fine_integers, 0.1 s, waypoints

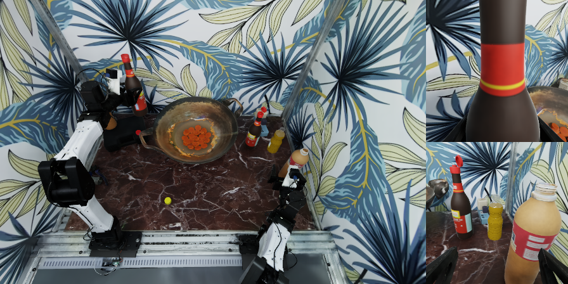R 265 -395 189, 99 -16 -2, -16 -99 4, 92. L 540 273 370, 89 -46 -9, -45 -89 4, 67. Camera -128 -67 902, 59 -2 -81, 2 -100 4
26475,-39533,18903,21491,-1234,20907,9175,53951,27279,37040,20472,-4481,18467,6664

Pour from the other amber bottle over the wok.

26124,-40980,18192,21609,-2103,20536,9240,55586,29235,38053,20281,-3957,19767,2584
